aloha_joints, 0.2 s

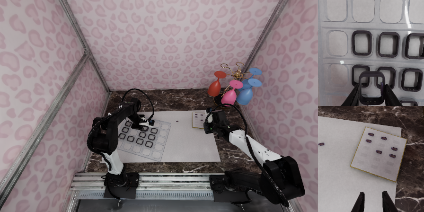R joints 16 72 42 -24 2 3, 315 -221 108, 57 12 -81, 21 -98 0, 27. L joints -9 103 72 -57 17 94, 315 203 68, -4 -29 -95, -98 22 -3, 37. Camera -117 36 887, 60 6 -79, 4 -100 -5
[-0.156, 1.804, 1.251, -0.990, 0.296, 1.632, 0.39, 0.273, 1.256, 0.734, -0.412, 0.035, 0.052, 0.29]

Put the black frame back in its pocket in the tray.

[-0.071, 1.786, 1.243, -1.052, 0.320, 1.796, 0.00, 0.273, 1.256, 0.734, -0.412, 0.035, 0.052, 0.32]
